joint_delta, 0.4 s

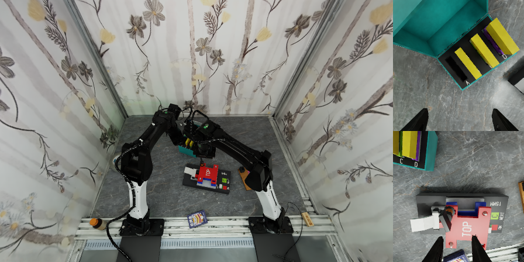R joints 50 123 127 -91 10 60, 290 -1 187, 15 -8 -98, -19 -98 5, 34. L joints -18 117 108 -65 7 43, 430 149 155, 21 -18 -96, -87 -48 -11, 78. Camera -130 52 908, 63 -1 -78, -2 -100 0

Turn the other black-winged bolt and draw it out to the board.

R517524522500519535501 L500500500500500500501
